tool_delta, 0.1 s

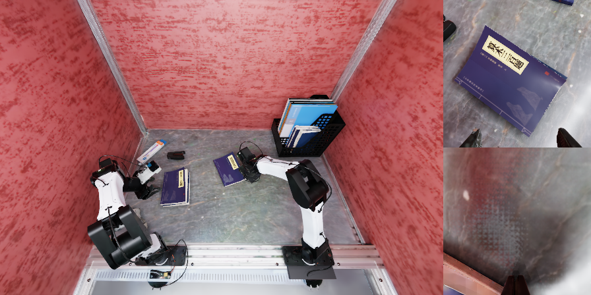R 148 868 511, -2 94 34, 66 27 -71, 0. L -285 717 369, 50 77 40, 64 -1 -77, 59. Camera 883, 1 78 63, 100 -1 0

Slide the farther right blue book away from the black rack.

R458510492492501518500 L500500500500500500501
